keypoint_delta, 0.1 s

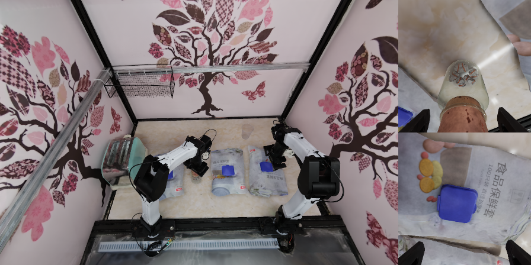R 375 803 443, 0 100 -2, 14 -2 -99, 91. L -41 819 401, -3 100 -3, 79 1 -61, 75. Camera 914, -2 77 64, 100 3 0

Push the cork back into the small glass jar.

R500500500499500504501500495 L497477495509499484482499505
